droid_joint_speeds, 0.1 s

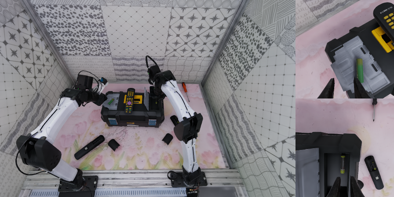R joints 23 122 135 -86 10 22, 432 -148 229, 31 -4 -95, -1 -100 3, 14. L joints -14 94 91 -48 7 19, 422 187 238, 55 -27 -79, -53 -84 -8, 28. Camera -86 -51 896, 60 -4 -80, -3 -100 2

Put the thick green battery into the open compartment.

[0.04, 0.04, -0.01, 0.03, 0.02, 0.05, 0.83, 0.00, 0.00, 0.00, 0.00, 0.00, 0.00, 0.70]
